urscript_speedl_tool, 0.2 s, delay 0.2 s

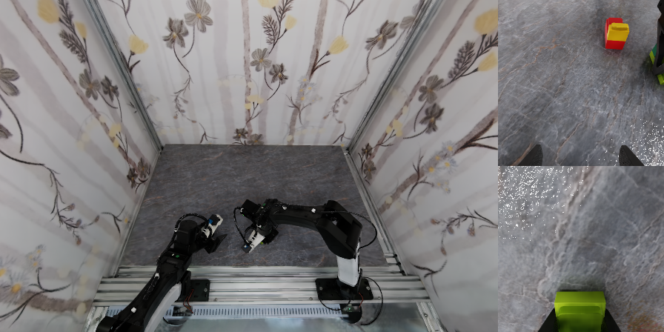R 73 883 324, 1 100 0, -70 1 72, 30. L -113 837 331, 60 54 59, 70 0 -71, 59. Camera 899, 1 77 64, 100 -1 0

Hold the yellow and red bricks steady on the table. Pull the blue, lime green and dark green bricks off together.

speedl(in_tool([-0.001, -0.002, -0.084, 0.00, 0.00, 0.00]), a=5) # right
rq_move(74) # right
speedl(in_tool([0.000, 0.000, 0.000, 0.00, 0.00, 0.00]), a=5) # left
rq_move(94) # left
